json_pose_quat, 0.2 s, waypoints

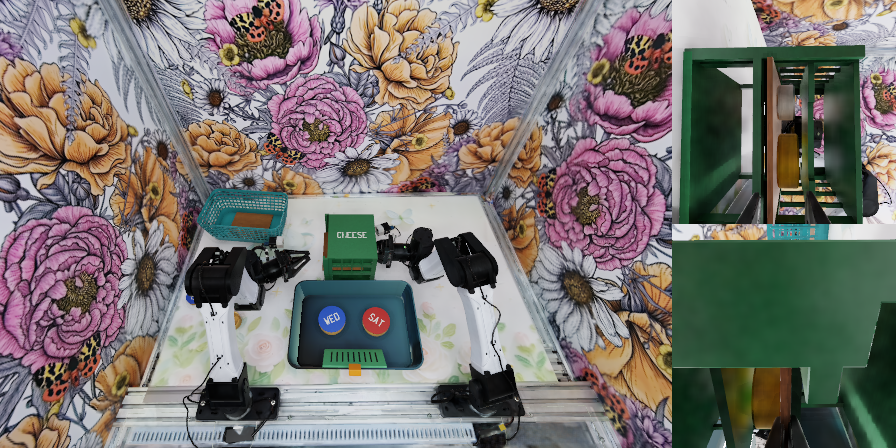R 418 -39 84, 6 100 -1, -1 -1 -100, 5. L 391 150 96, 44 -90 -3, -1 -4 100, 27. Camera -133 47 886, 64 1 -77, -1 -100 -2
{"right": {"position": [0.418, -0.039, 0.084], "rotation": [0.704, -0.709, 0.023, -0.019], "gripper": 0.005}, "left": {"position": [0.391, 0.150, 0.096], "rotation": [0.675, 0.702, 0.154, 0.168], "gripper": 0.027}}

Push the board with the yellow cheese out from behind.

{"right": {"position": [0.418, -0.033, 0.083], "rotation": [0.705, -0.709, 0.019, -0.018], "gripper": 0.000}, "left": {"gripper": 0.026}}
